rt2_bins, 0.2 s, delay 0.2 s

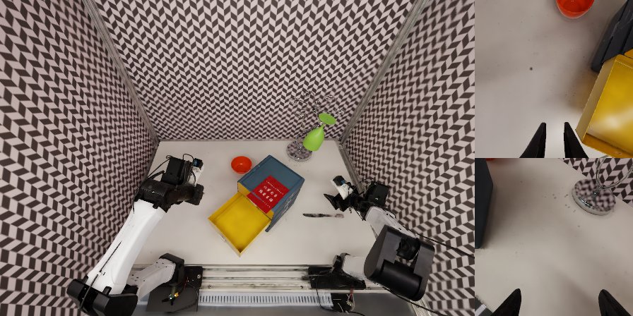R 319 -350 117, 74 37 -56, 58 -78 25, 67. L 247 216 244, 48 -21 -85, -35 -94 3, 16. Camera -113 55 889, 63 2 -78, 1 -100 -2

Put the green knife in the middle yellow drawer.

0 120 127 123 119 143 150 94 128 128 128 129 128 129 214
